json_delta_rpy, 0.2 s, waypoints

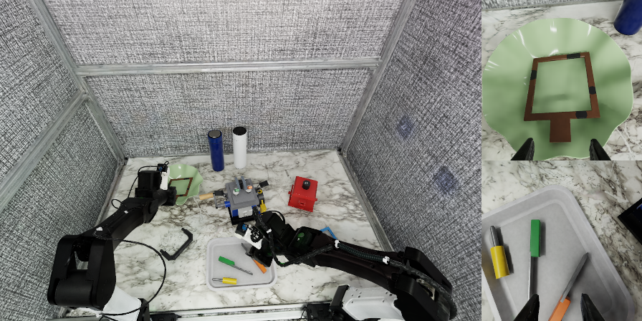R 191 -41 111, 27 54 -80, 90 -44 1, 34. L 425 265 131, 71 -8 -70, -11 -99 0, 44. Camera -124 6 885, 68 -3 -73, -5 -100 -1

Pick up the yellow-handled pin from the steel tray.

{"right": {"position": {"x": -32.9, "y": 34.7, "z": -23.8}, "rotation": {"roll": -0.9, "pitch": 1.6, "yaw": 9.6}}, "left": {"position": {"x": -0.5, "y": 0.2, "z": -0.6}, "rotation": {"roll": 0.1, "pitch": -0.3, "yaw": 0.0}}}
